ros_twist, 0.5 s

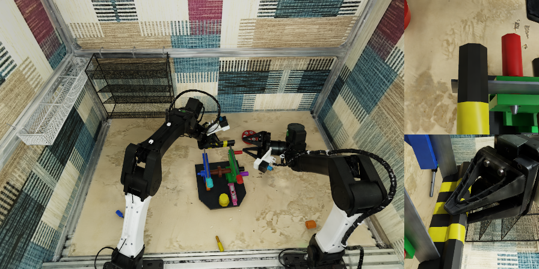R 390 -115 179, 28 95 -12, 11 10 99, 58. L 425 -6 149, 3 -70 -71, -99 -9 6, 16. Camera -147 70 872, 65 -2 -76, -4 -100 -1

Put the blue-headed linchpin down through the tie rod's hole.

right_twist: {linear: {x: 0.000, y: 0.000, z: 0.000}, angular: {x: 0.00, y: 0.00, z: 0.00}}
right_gripper: {position: 0.059}
left_twist: {linear: {x: 0.003, y: -0.003, z: 0.003}, angular: {x: 0.01, y: -0.01, z: 0.00}}
left_gripper: {position: 0.038}
